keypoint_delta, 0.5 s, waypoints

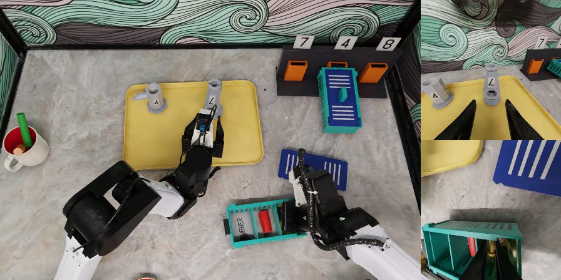R 181 864 214, -34 89 31, 94 33 7, 14. L -3 805 441, 16 10 98, 99 1 -16, 51. Camera 901, 0 90 43, 100 0 0

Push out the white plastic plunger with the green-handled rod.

R499450499496499503505502504 L433472494454535506483533487
